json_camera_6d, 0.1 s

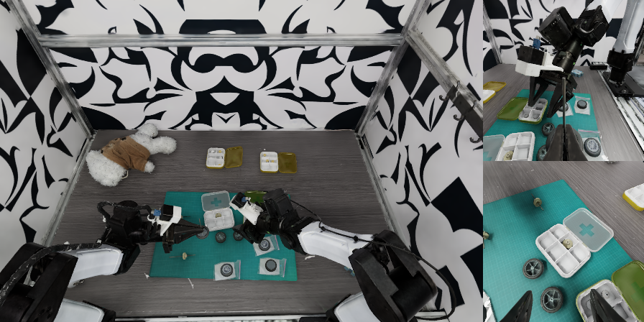R -2 185 878, -68 9 73, 48 -69 54, 54. L -117 185 775, 99 -2 13, 9 78 -62, 1. Camera 892, 2 -62 -79
{"right": {"position": [-0.002, 0.185, 0.878], "rotation": [-0.549, -0.718, -0.427, 0.484, -0.690, 0.538], "gripper": 0.054}, "left": {"position": [-0.117, 0.185, 0.775], "rotation": [0.091, -0.629, -0.772, 0.093, 0.777, -0.622], "gripper": 0.001}}

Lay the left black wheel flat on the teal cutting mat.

{"right": {"position": [-0.033, 0.196, 0.826], "rotation": [-0.543, -0.709, -0.450, 0.438, -0.696, 0.569], "gripper": 0.054}, "left": {"position": [-0.117, 0.185, 0.775], "rotation": [0.091, -0.629, -0.772, 0.090, 0.778, -0.622], "gripper": 0.000}}
